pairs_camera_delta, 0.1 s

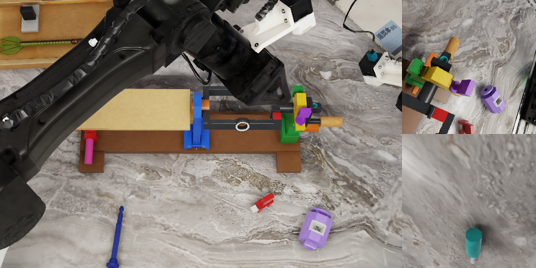R 368 -32 871, 16 50 85, 59 -74 32, 35. L 102 -58 703, 67 39 64, 38 55 -74, 27. Camera 834, 3 -36 -93

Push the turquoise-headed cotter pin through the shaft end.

R: position x=-3 y=-4 z=-1 rotation rx=+2.3 ry=-1.2 rz=+0.0 grip=-1 | L: position x=+0 y=+0 z=-1 rotation rx=+0.1 ry=+0.1 rz=+0.0 grip=+1
